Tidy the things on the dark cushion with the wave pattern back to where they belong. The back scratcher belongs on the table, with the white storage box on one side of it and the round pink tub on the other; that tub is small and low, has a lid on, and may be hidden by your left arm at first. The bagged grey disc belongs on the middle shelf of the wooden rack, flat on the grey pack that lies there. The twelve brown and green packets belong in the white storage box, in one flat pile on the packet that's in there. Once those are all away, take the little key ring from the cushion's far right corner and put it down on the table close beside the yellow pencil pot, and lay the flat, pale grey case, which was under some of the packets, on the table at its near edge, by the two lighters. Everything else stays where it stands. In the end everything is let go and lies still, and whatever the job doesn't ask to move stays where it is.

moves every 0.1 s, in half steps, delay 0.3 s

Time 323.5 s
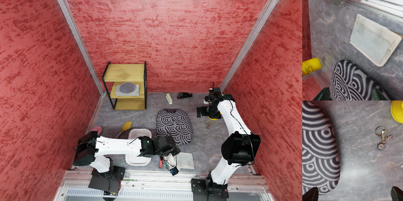C550 R590679363502598520600500491086 L535687307566574514429567478050

L483490498
L489490498
L494492498
hold
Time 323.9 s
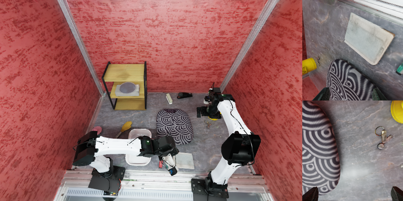C550 R590679363502598520600500491086 L533688307563577513427564478050

hold
hold
hold
hold
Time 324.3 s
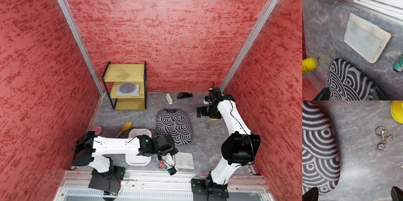C550 R590679363502598520600500491086 L531687307562577512426563477050

hold
hold
hold
hold
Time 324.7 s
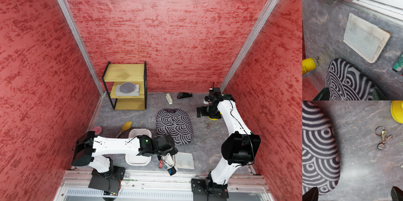C550 R590679363502598520600500491086 L531687306562577512426563477050

hold
hold
hold
hold
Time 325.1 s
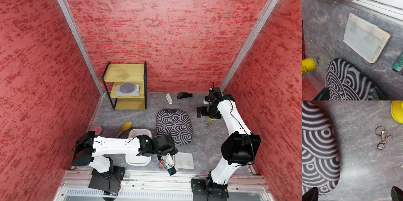C550 R590679363502598520600500491086 L531687306562577512426563477050

hold
hold
hold
hold
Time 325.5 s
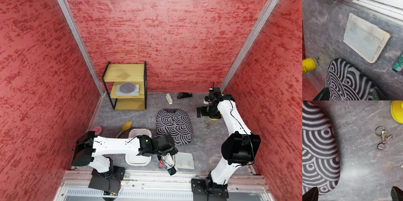C550 R590679363502598520600500491086 L531687306562577512426563477050

done
